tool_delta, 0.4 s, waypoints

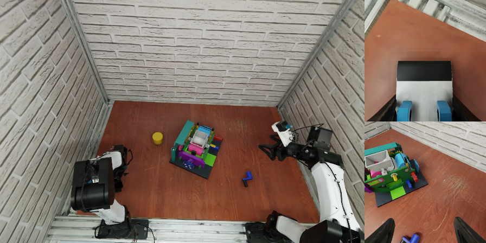R 384 654 407, -53 55 65, 78 1 63, 78. L -319 890 284, -46 86 -22, -44 -1 90, 64. Camera 905, 3 79 61, 100 -4 0

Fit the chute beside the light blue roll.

R500500500500500500501 L513499478501499500488
